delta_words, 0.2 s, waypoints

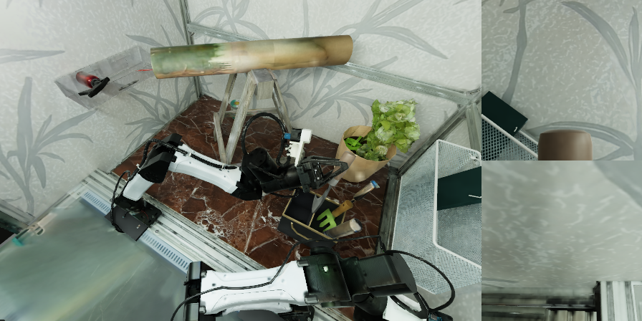R 329 550 20, 75 58 -30, -46 14 -88, 47. L 229 383 291, 87 -49 -8, -39 -57 -72, 26. Camera 782, 0 78 62, 100 0 0

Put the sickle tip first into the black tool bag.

R right 0 open 1 L right 6 down 30 away 7 tipnear 1 cw 1 close 26
